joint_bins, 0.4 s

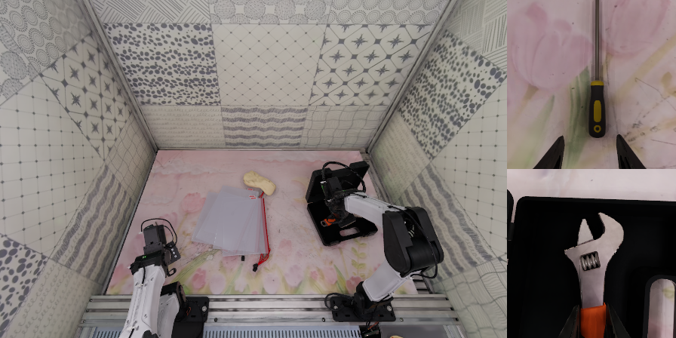R joints 12 97 55 -38 29 81, 321 -318 46, 24 -44 -87, -94 -33 -9, 24. L joints 18 44 19 -39 -9 -13, 165 383 39, 37 27 -89, 54 -84 -3, 50. Camera -117 60 881, 64 -1 -77, 0 -100 0

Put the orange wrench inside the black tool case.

128 133 125 136 128 128 0 129 135 120 144 128 129 137
